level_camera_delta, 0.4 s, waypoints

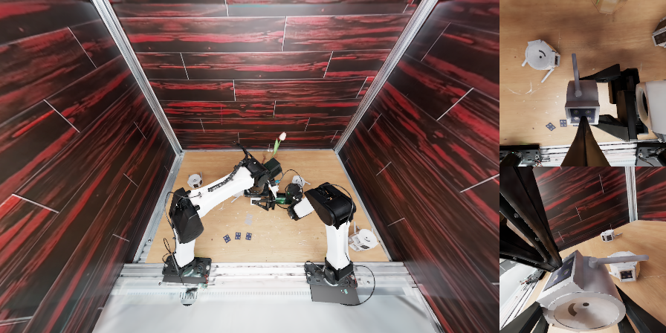R 29 683 351, -100 1 5, 5 40 92, 72. L 26 625 340, 1 97 23, 100 0 -7, 0. Camera 795, 0 78 63, 100 1 0

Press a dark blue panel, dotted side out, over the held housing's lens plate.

R500500500500500500459 L498501498
